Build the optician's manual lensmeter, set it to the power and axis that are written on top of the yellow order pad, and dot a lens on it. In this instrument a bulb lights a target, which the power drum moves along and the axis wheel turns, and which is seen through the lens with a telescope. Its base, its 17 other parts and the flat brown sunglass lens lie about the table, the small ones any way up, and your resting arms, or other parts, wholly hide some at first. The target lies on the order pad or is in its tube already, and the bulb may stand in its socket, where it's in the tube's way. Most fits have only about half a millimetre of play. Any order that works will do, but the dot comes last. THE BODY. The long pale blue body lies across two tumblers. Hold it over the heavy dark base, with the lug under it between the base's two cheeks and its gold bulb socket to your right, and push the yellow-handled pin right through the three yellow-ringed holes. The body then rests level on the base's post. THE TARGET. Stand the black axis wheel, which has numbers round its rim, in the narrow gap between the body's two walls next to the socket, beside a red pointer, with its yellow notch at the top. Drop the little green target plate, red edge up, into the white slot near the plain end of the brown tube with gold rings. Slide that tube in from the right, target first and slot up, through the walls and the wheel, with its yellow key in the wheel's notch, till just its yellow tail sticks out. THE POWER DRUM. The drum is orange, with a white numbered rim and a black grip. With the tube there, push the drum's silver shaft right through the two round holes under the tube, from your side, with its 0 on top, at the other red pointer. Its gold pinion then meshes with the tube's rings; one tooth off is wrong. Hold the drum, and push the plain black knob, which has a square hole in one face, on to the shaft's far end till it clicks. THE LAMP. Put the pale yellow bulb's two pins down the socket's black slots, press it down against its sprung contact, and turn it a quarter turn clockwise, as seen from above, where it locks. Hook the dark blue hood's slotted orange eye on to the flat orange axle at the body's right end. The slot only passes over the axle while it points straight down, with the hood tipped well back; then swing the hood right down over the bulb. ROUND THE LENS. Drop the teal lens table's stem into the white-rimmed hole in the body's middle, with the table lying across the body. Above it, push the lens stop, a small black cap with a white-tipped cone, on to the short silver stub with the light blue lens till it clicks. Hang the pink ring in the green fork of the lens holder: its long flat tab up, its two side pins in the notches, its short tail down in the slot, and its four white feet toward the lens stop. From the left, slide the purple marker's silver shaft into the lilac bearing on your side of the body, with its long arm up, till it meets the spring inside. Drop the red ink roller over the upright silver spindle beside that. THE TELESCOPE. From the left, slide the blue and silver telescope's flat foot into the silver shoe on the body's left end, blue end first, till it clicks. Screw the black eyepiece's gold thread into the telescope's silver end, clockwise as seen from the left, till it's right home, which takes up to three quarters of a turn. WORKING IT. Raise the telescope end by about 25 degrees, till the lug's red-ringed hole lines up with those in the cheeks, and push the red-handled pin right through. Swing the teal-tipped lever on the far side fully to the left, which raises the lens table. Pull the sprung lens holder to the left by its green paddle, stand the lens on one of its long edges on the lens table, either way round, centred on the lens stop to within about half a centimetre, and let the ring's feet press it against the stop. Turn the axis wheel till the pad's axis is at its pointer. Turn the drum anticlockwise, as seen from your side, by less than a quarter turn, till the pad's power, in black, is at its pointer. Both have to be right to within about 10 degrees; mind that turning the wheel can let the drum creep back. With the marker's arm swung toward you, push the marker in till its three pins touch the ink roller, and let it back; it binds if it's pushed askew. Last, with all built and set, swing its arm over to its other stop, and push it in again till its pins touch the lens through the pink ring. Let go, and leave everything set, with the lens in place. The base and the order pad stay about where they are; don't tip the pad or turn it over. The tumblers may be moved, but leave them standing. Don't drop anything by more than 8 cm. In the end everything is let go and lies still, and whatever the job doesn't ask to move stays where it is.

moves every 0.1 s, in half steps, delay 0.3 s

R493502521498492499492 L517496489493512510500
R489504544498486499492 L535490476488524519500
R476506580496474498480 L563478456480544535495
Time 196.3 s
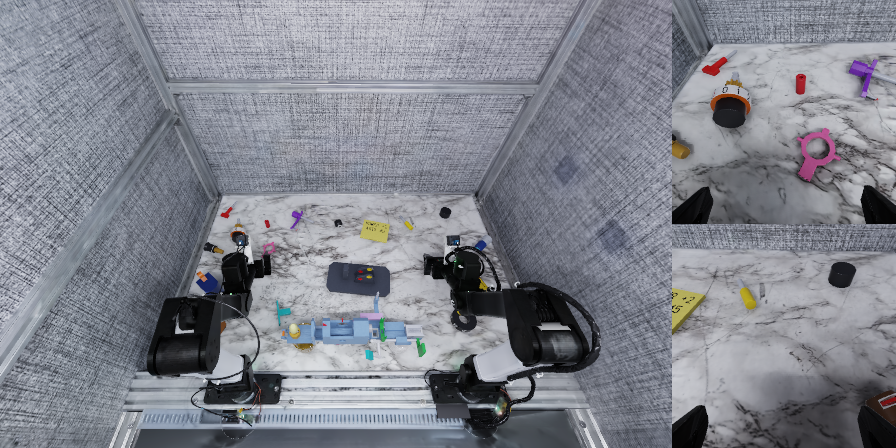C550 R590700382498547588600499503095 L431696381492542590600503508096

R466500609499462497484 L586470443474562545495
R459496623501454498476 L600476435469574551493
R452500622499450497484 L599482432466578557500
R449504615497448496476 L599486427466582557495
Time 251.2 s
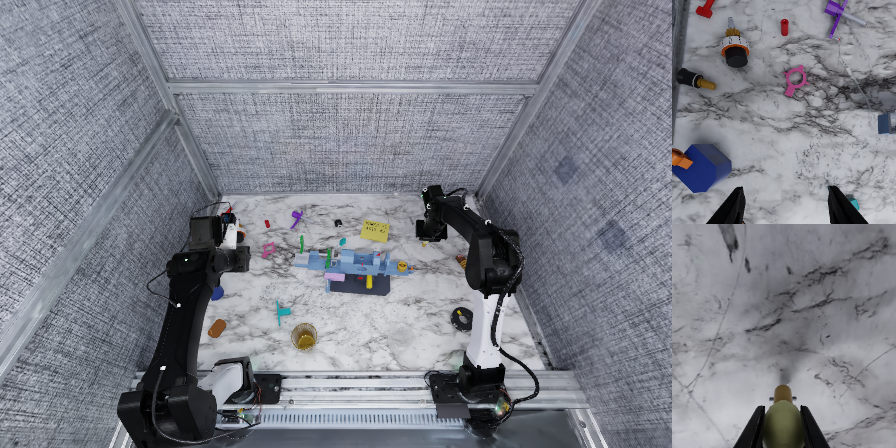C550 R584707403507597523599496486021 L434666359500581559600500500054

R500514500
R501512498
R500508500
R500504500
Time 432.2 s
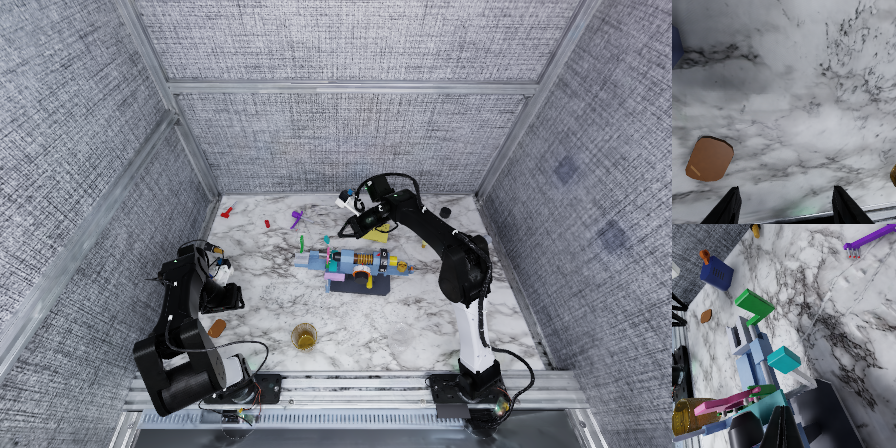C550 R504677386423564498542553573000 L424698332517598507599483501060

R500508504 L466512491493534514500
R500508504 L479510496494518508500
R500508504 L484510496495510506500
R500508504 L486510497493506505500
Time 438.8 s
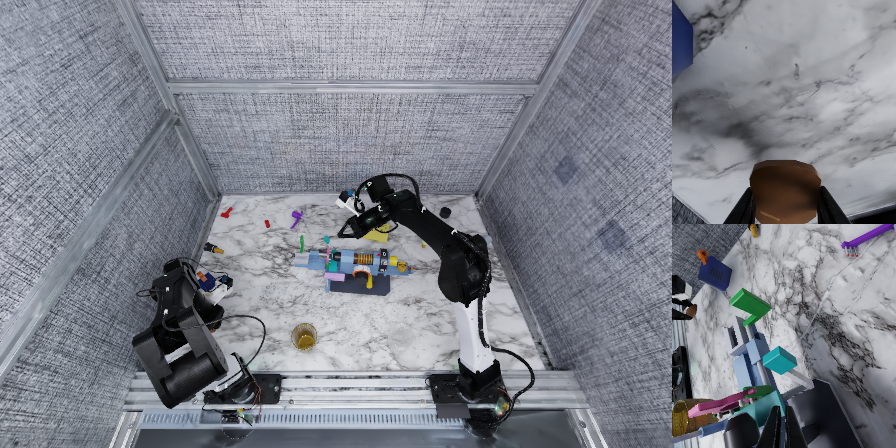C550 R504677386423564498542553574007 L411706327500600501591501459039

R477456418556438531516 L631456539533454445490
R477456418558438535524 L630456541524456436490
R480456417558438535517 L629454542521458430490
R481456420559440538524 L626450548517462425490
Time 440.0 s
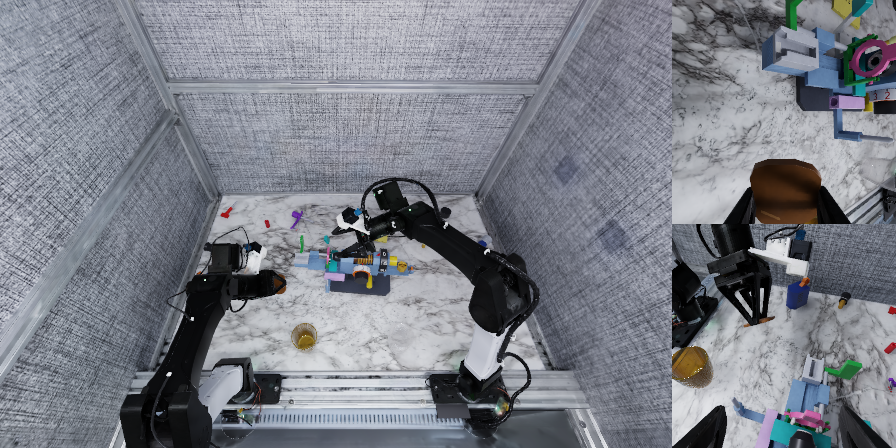C550 R501657362411542485480493598071 L464680346557572540580440494039

R497516494496496500500 L625398567476520424490
R497516496 L588420548487518443490
R498514499 L550442529497512462490
R499514502 L519458515505506478490
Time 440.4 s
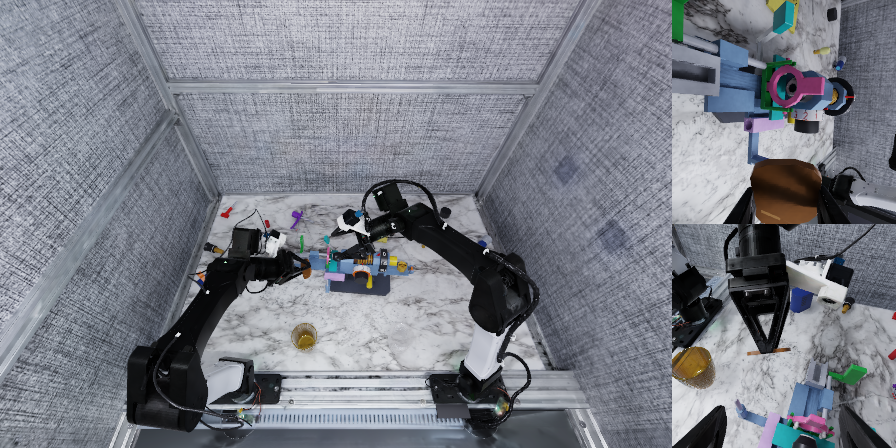C550 R501658361410540483478492597071 L483672354580552529554416504039

R498512504 L510470512507504486490
R500508504 L507476513509502491490
R499506502 L504480513511502492490
L502482513510502494490
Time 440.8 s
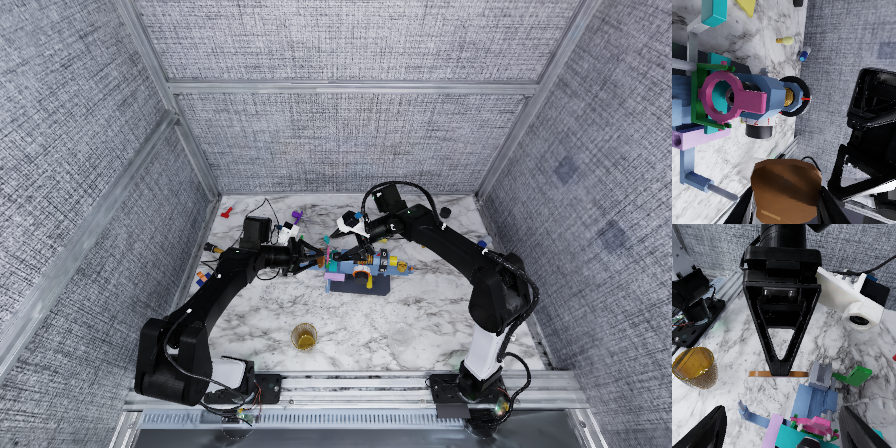C550 R501659361410540481477493597071 L491666358589540521539408509039

L502488510508502497490
L501494507
L500500504
L499504502
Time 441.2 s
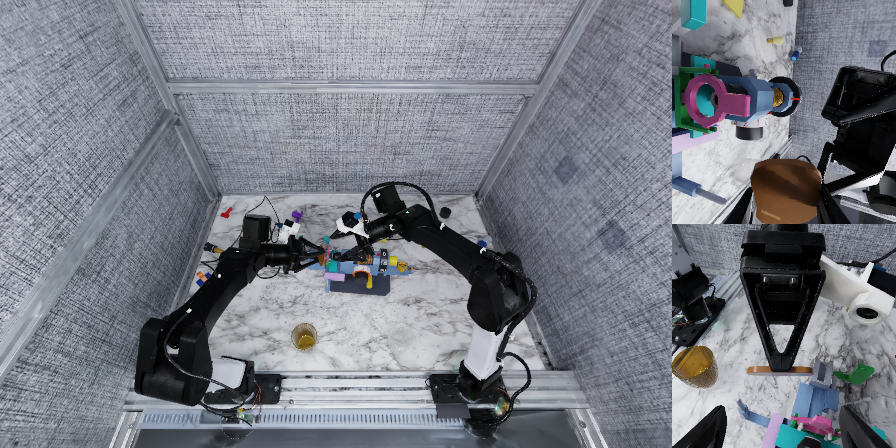C550 R501660361410540481477494597071 L492664358591536521536407506039

L500504500
hold
hold
hold
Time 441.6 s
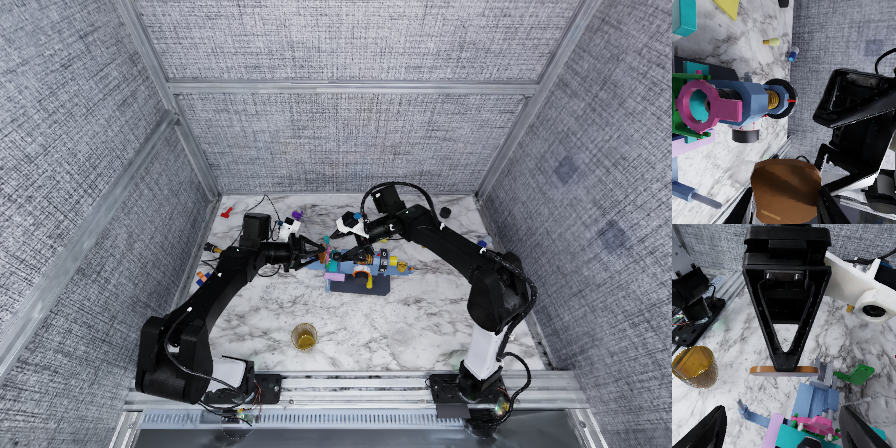C550 R501660361410540481477494597071 L492663359591536521535407505039

hold
hold
hold
hold
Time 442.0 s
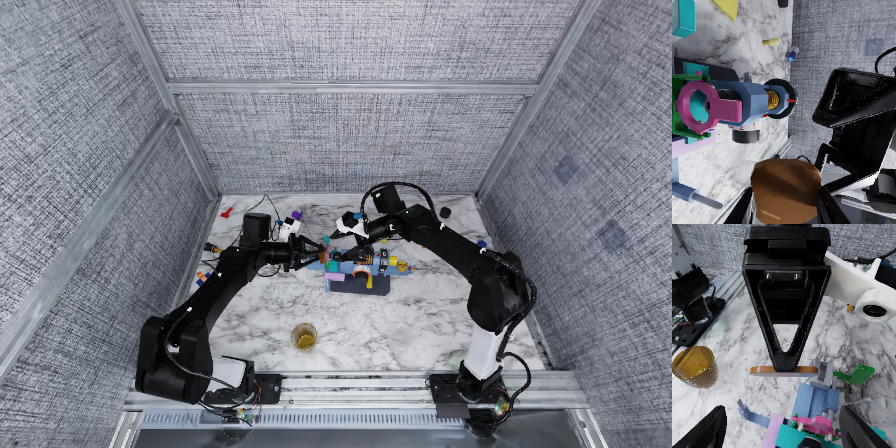C550 R501660361410540481477494597071 L492663359591536521536407504039

R491502500
R481506497
R472510497
R471514499
R479514505
R483516507499506497500
R484518510499506497500
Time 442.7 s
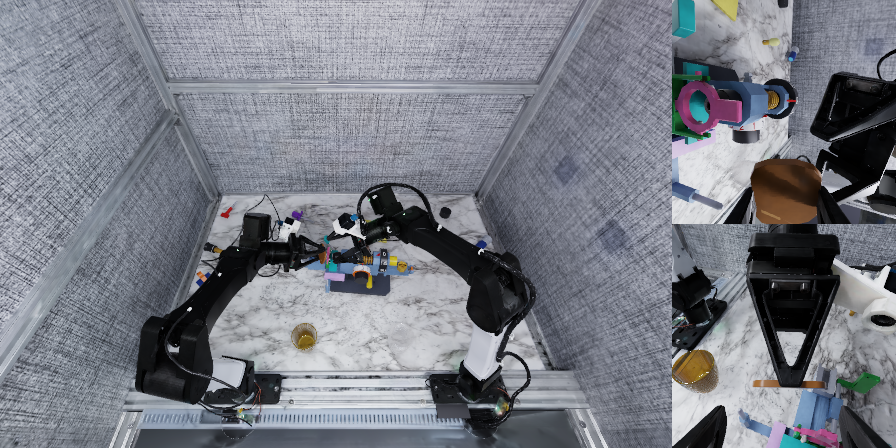C550 R498659359410540480475493597071 L492663359591536521536407504039

R485518508499506497500
R483516507
R483518507
R482518509
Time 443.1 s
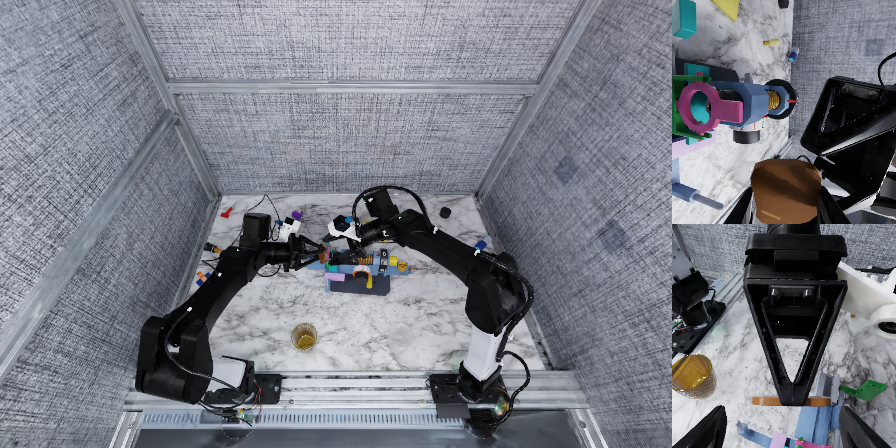C550 R495660358410540480476494597071 L492663359591536522536407504039

R486516509
R493514510
R497510510
R497510510
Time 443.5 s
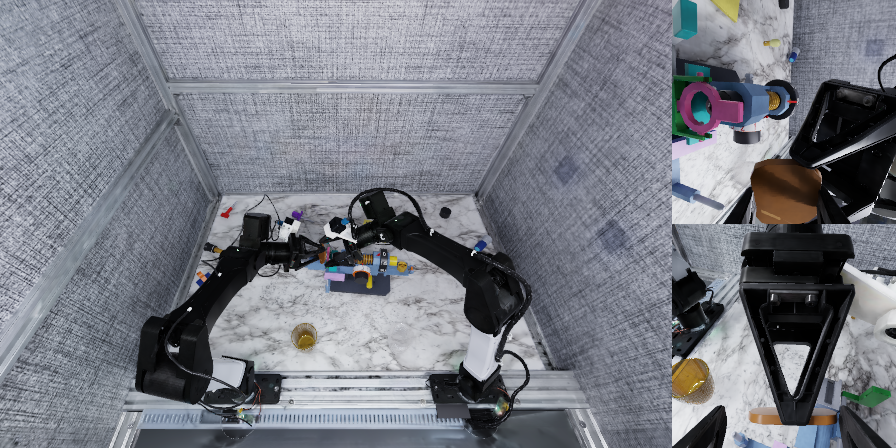C550 R492661358410540481476494597071 L492663359591536522536407504039

R498510508
R498510508
R499510506
R499508506
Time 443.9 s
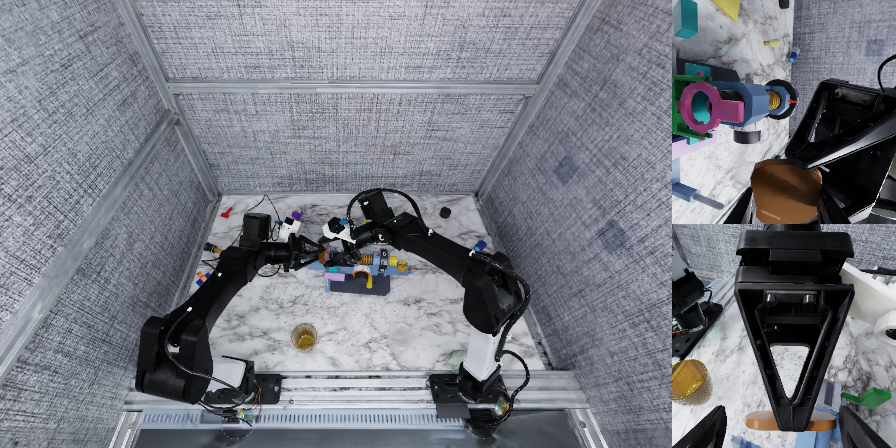C550 R492662358410540481477494597071 L492663359591536522536407504039

R501504503
hold
hold
hold
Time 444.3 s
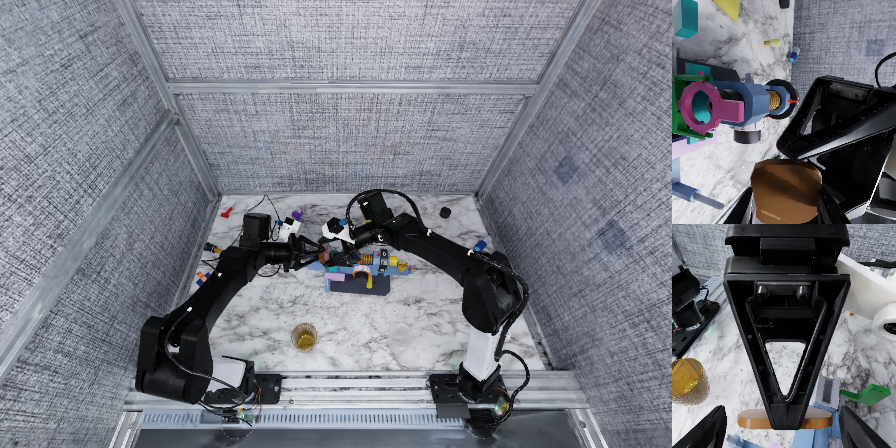C550 R492663359410541482478494597071 L492663359591536522536407504039

R500498500500500500471
R500498500500500500471
R500498500500500500484
R500498500500500500488
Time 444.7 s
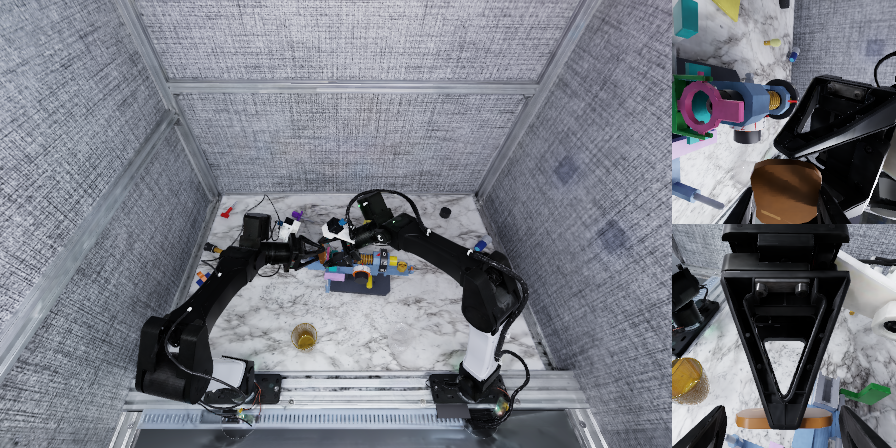C550 R492663359410541482478494597064 L492663359591536522536407504039

R500498500500500500488
R500498500500500500488
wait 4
L500500500500500500514
L500500500500500500513
L500500500500500500511
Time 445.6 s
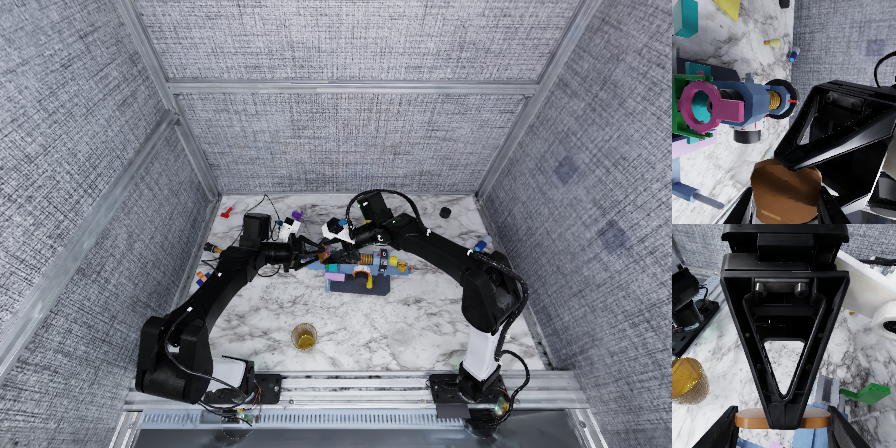C550 R492663359410541482478494597055 L492663359591536522536407504039

hold
hold
hold
hold
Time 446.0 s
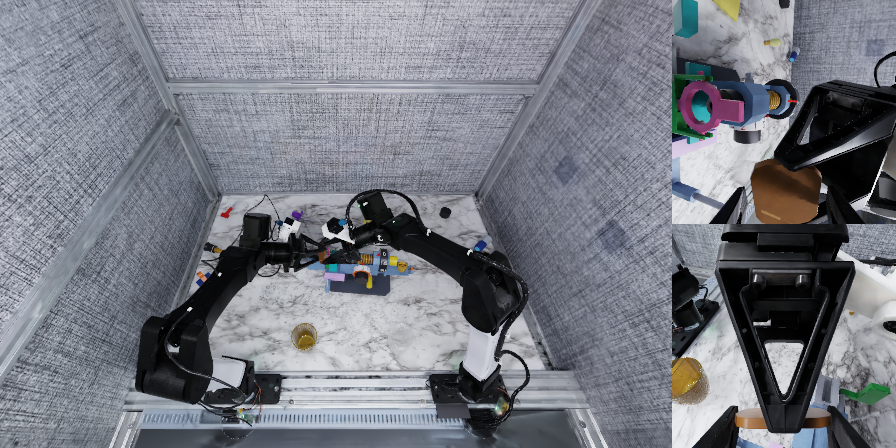C550 R492663359410541482478494597055 L492663359591536522536407504051

hold
L482494495
L470490493
L462484491
L474478489
L483470485506506497500
L487470482505508494500
L484468483505506494500
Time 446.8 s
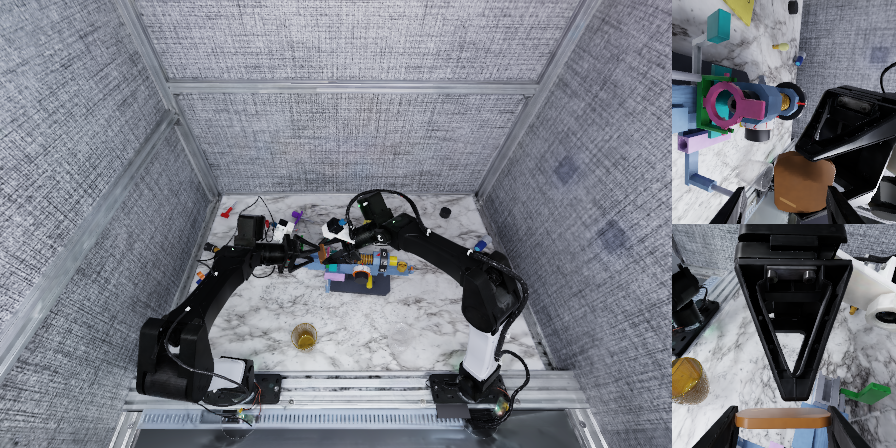C550 R492663359410541482478494597055 L487664360589538523537408508051

L485464485507506495500
L486464484507506495500
L488464485507506495500
L488466485507506495500
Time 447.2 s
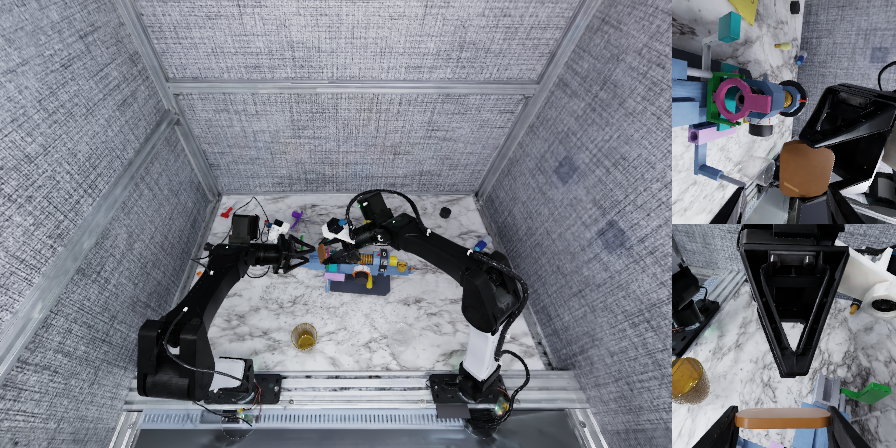C550 R492663359411541482478494597055 L484664359589539523538408509051

L494470486507506495500
L498472486507506495500
L502474488507506495500
L501472489507506495500
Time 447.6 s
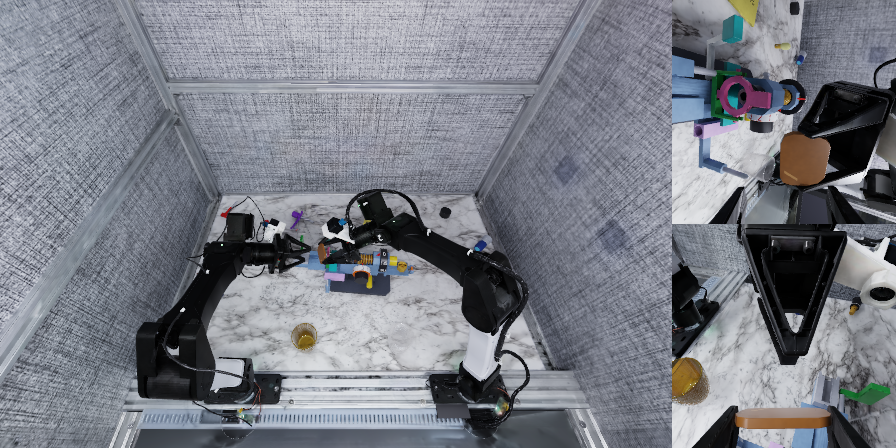C550 R492663359410541482478494597055 L482663358589539523538408508051

L503472490507504495500
L502472492508504493500
L502476492507504495500
L502484496505502496500
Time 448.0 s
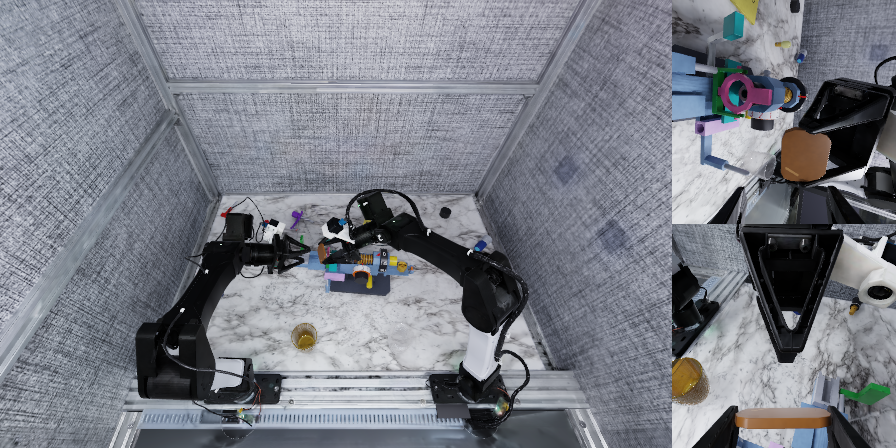C550 R492663359410541482478494597055 L482663358590539522538408508051

L500492500
hold
hold
hold
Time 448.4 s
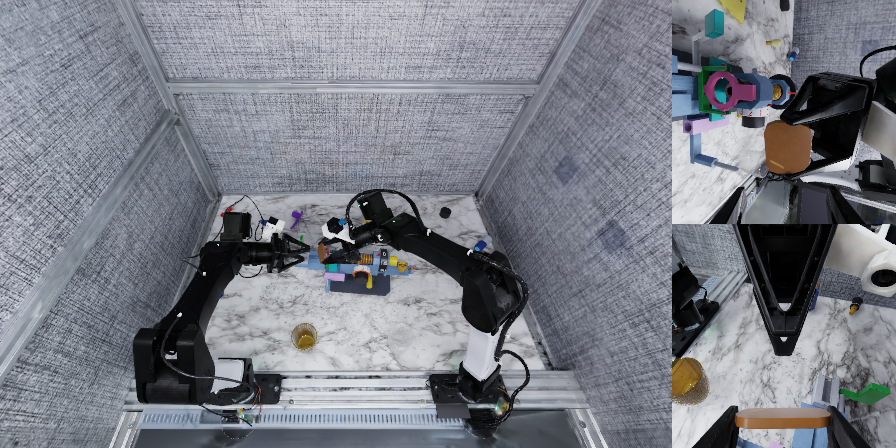C550 R492663359410541482478494597055 L482659357591536522536407504051

hold
R506500505499502497490 L500512513505494516494
R511502510499506493490 L500524527509490530494
R521506520499516484490 L498544551521478551484
R529512526498522474490 L494564567530466568487
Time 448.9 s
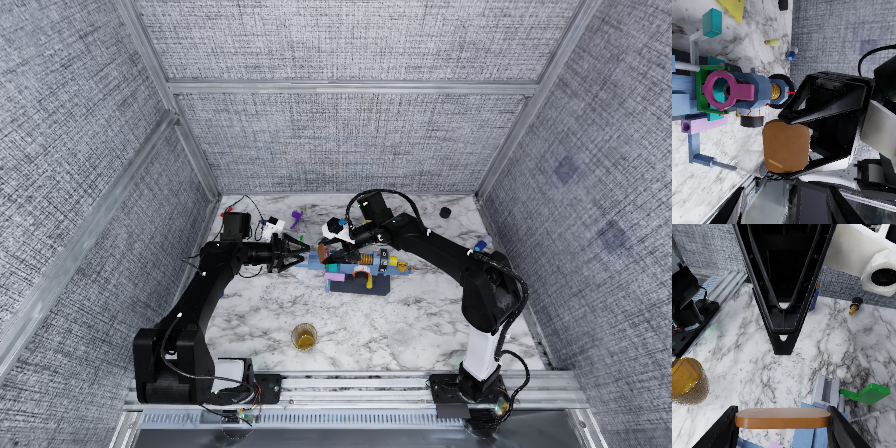C550 R492663359410541482478494597055 L482659357591535522535407504051

R541516535498532465490 L488578584540452575480
R550514542498536461490 L479580597548442577487
R560520545496542451490 L469580603552432570482
R568522547496546446490 L463572609554428560488
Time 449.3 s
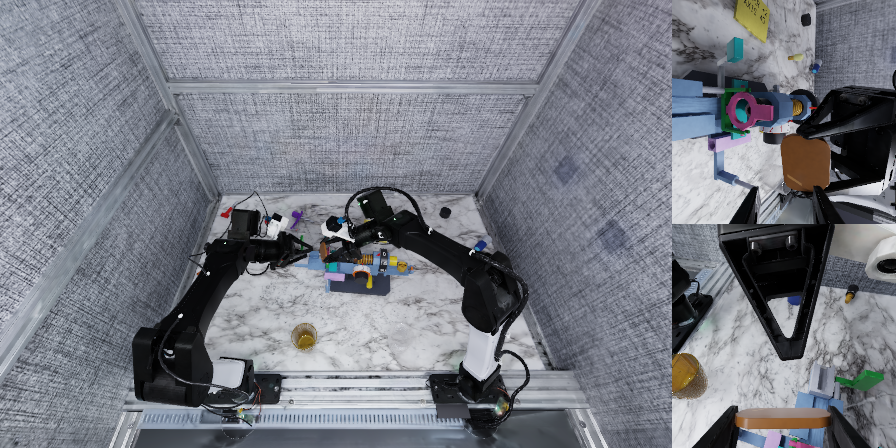C550 R493664361413548487484496599055 L484664361580551531554416499031

R554520535497536458490 L459550600553432546491
R540528519493524469490 L461532592548438534500
R528532508491514482490 L465516576541450521500
R518524505494508490490 L471506559533460515500
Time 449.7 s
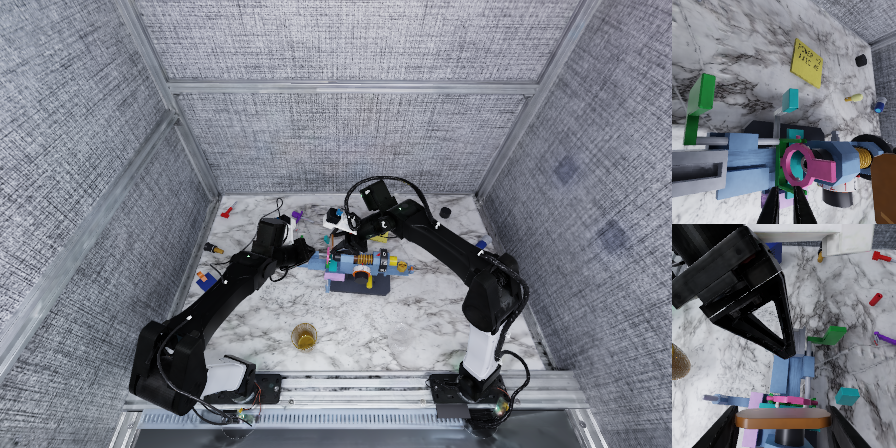C550 R499663368423564504501495600055 L484676370552564557579439497009

R511516506497504494490 L477504544525470508500
R508514506497504496490 L482504534518476505500
R504512505 L486510527513480505500
R503508504 L489516521511484506500
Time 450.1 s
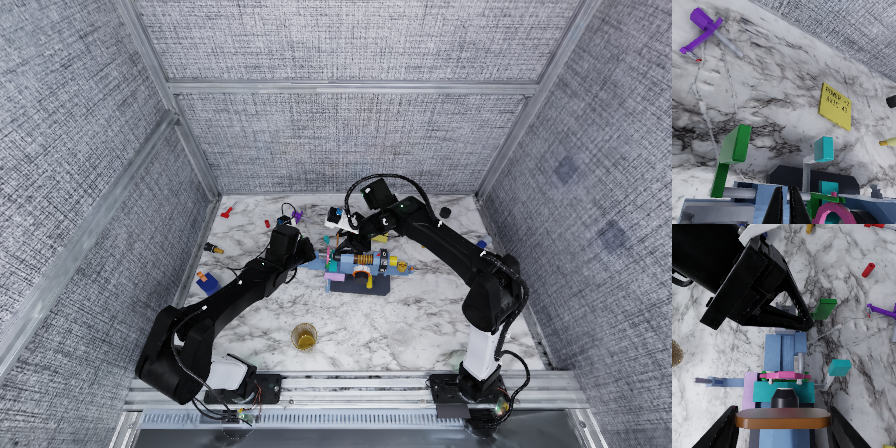C550 R503665369430571507507497600055 L482680379533558574585448503005

R500506500 L491518518509486505495
R500506500 L491520518507486504495
R500504500 L491520518507488504500
R500504500 L493520519505488503500
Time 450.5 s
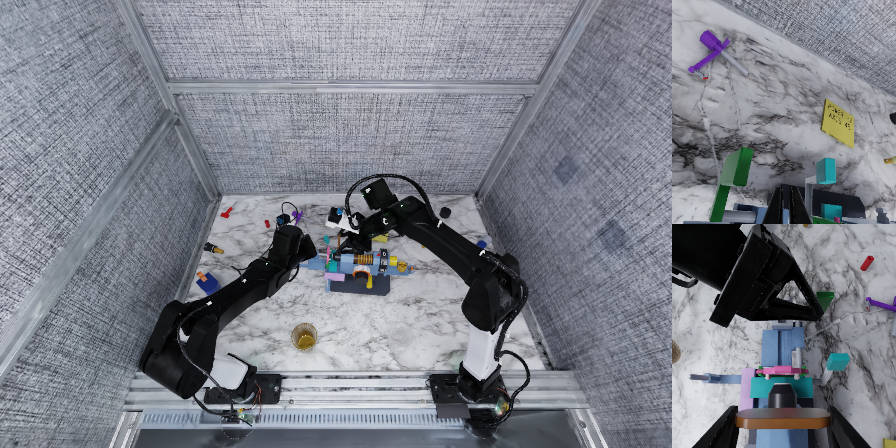C550 R504666370431572508509497600055 L481679382529555579586449504003

R498506499 L494522524505490503500
R498504499 L494524529505490503500
L494518524505490503500
L494506520508490502500
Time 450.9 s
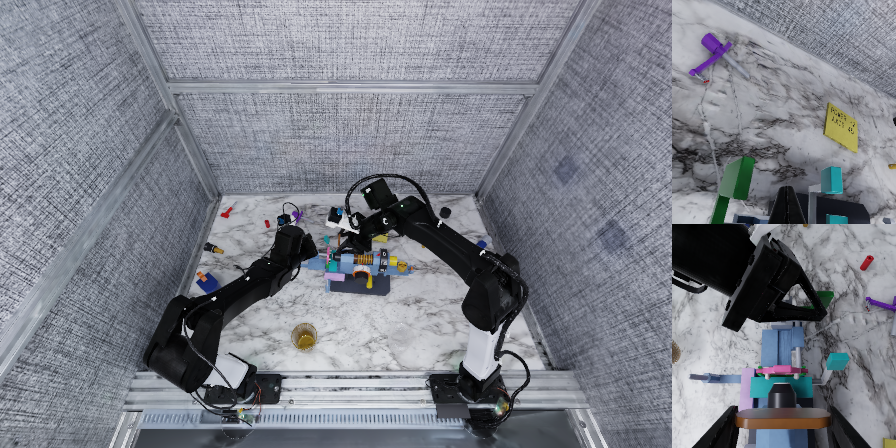C550 R504666370431572508509498600055 L481681384527554580586449505000

L494496515508490502500
L492494516508490502500
L490496515508490502500
L490496515508490502500
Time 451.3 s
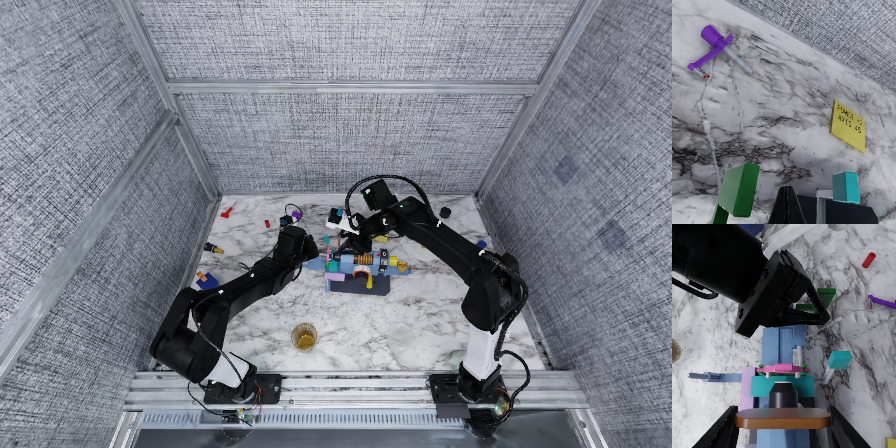C550 R504667370431572508509498600055 L482684385527555579586450506000

L494496512506492501500
L494498508504494500500
L498500504
hold
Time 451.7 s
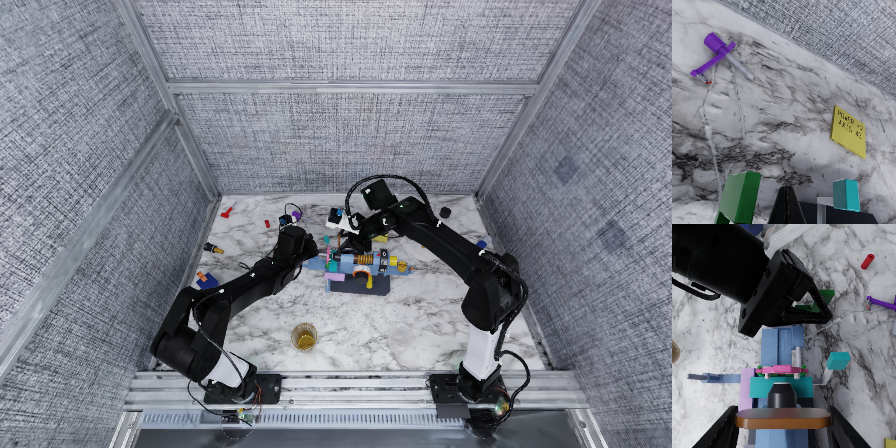C550 R504667370431572508509498600055 L481684386525554581586450507000

L501504498
L502506496
L502506496
L502506496
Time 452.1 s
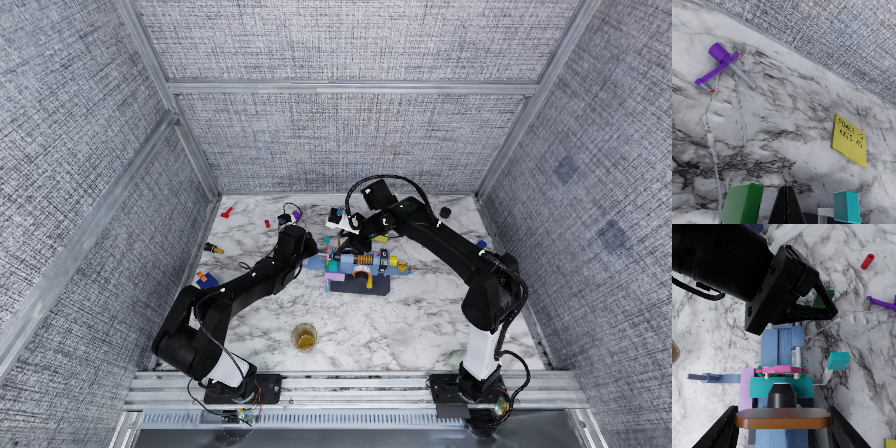C550 R504667370431572508509498600055 L480683387523552583586450508000

L502506496
L500506496
L500506496
L500506496
L493506496
L486506497
L480504499
L478500500
R489502499 L475494500
R479506498 L470494500
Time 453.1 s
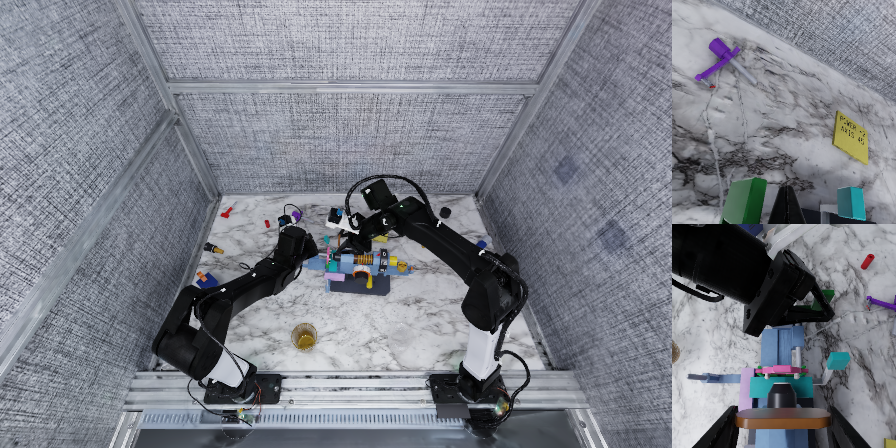C550 R504667370431572508509498600055 L480684387523553582586450508000

R475508500 L469496499
R478506500 L470496500
R478502502502498501490 L473496500502496505500
R481496506 L475496500500496504500
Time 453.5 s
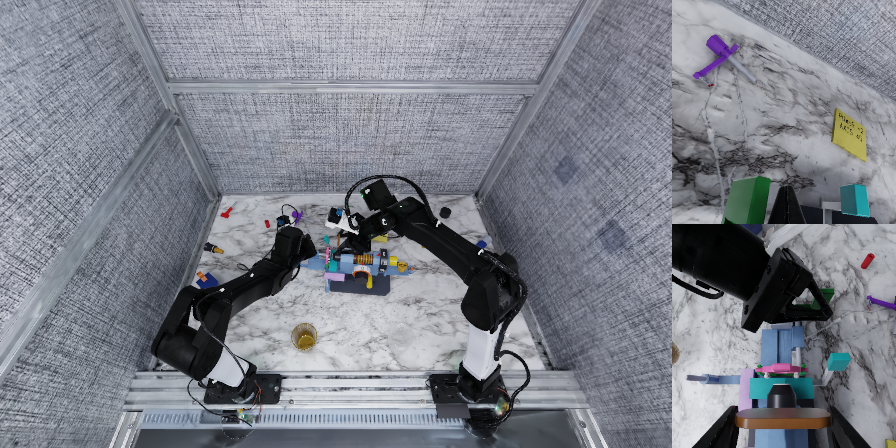C550 R503667370431572507509498600055 L480685387526553581586449506000

R480496508 L475496500500496504500
R477494506 L476496499500494504500
R477490506505500503490 L475496500500494504500
R483488507505502503490 L478498500500494504500
